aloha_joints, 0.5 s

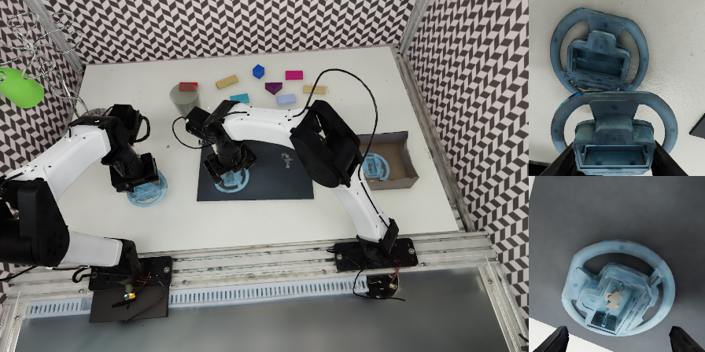R joints 55 124 99 -61 0 27, 247 44 43, 1 3 -100, 47 -88 -2, 80. L joints -10 78 51 -62 -1 -24, 211 271 77, -1 0 -100, 26 -97 0, 59. Camera -182 -31 836, 46 -1 -89, -7 -100 -2
[-0.169, 1.368, 0.889, -1.076, -0.017, -0.419, 0.64, 0.957, 2.161, 1.724, -1.063, -0.007, 0.466, 0.86]

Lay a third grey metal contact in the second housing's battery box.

[-0.169, 1.368, 0.889, -1.076, -0.017, -0.419, 0.57, 0.917, 2.104, 1.655, -0.950, -0.092, -0.567, 0.87]
